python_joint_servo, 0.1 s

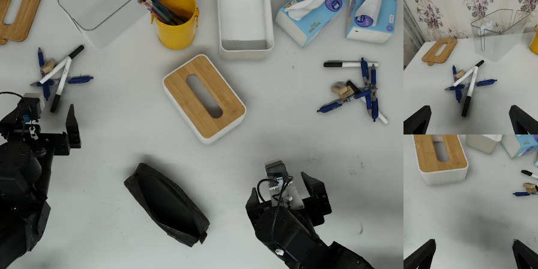R joints 51 59 37 -33 31 19, 227 -157 133, 71 6 -70, 29 -93 22, 89. L joints -2 85 22 42 -5 6, 383 304 107, 93 5 -37, 0 -99 -13, 89. Camera 153 6 868, 23 -2 -97, 0 -100 2
right.servo_j([0.888, 1.029, 0.638, -0.583, 0.538, 0.336])
right.gripper.move(0.089)
left.servo_j([-0.033, 1.484, 0.377, 0.731, -0.083, 0.103])
left.gripper.move(0.089)

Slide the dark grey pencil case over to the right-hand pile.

right.servo_j([0.991, 1.091, 0.732, -0.725, 0.480, 0.408])
